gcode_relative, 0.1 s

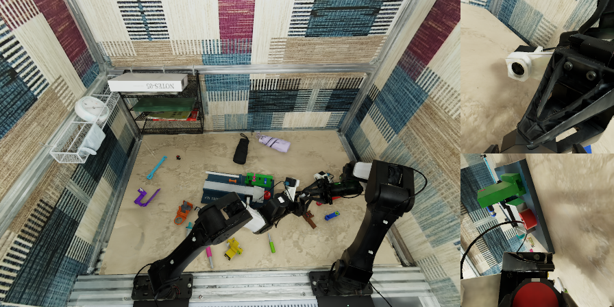R 316 -254 70, 8 93 -36, -37 -31 -87, 36. L 303 -239 67, 50 -85 -15, -71 -50 50, 53. Camera -109 69 863, 63 0 -78, -2 -100 -1

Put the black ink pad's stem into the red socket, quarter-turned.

T1 G91 G1 X-0.4 Y0.2 Z-0.2 A0.0 B0.0 C0.0 S30.4
T2 G91 G1 X0.0 Y0.0 Z0.0 A0.0 B0.0 C0.0 S52.6
